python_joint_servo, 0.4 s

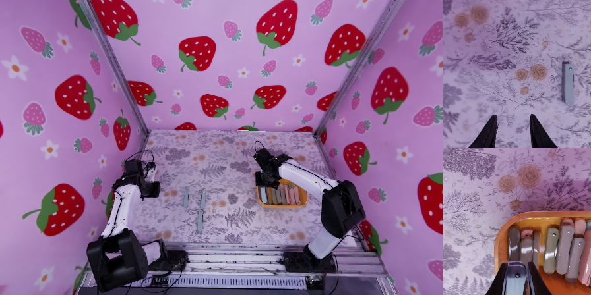R joints 30 100 73 -55 7 29, 319 -146 97, 24 -1 -97, 0 -100 1, 21. L joints 18 71 51 -50 7 17, 261 368 126, 36 -1 -93, -1 -100 1, 34. Camera -104 52 895, 63 1 -78, 1 -100 0
right.servo_j([0.518, 1.741, 1.281, -0.969, 0.127, 0.499])
right.gripper.move(0.021)
left.servo_j([0.318, 1.234, 0.884, -0.866, 0.121, 0.300])
left.gripper.move(0.034)

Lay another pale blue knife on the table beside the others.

right.servo_j([0.692, 1.800, 1.362, -1.027, 0.163, 0.692])
right.gripper.move(0.000)
